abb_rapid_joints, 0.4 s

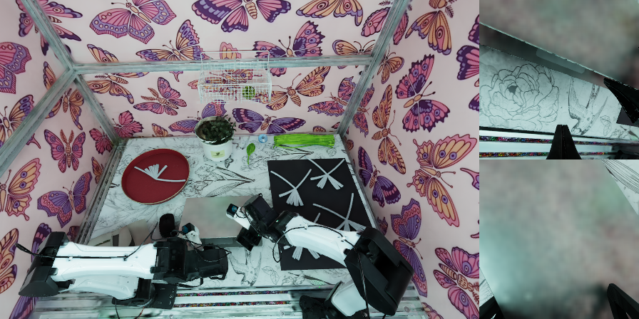R joints 50 90 49 -17 -5 -16, 228 -8 65, 27 47 -84, 91 -40 7, 92. L joints -79 67 46 -54 -23 -106, 105 92 109, 41 -18 -89, 41 -84 36, 0. Camera -102 -29 881, 62 6 -78, 8 -100 -2
T_ROB_R: MoveAbsJ [49.9,89.5,49.1,-17.2,-4.8,-15.9], vmax, fine, tool0;
T_ROB_R: g_MoveTo 92.4;
T_ROB_L: MoveAbsJ [-79.5,66.7,46.0,-53.9,-22.5,-105.7], vmax, fine, tool0;
T_ROB_L: g_MoveTo 0.0;

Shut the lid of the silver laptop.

T_ROB_R: MoveAbsJ [50.6,95.0,50.1,-20.9,-4.5,-13.0], vmax, fine, tool0;
T_ROB_L: MoveAbsJ [-79.6,66.7,46.2,-53.9,-22.5,-105.6], vmax, fine, tool0;
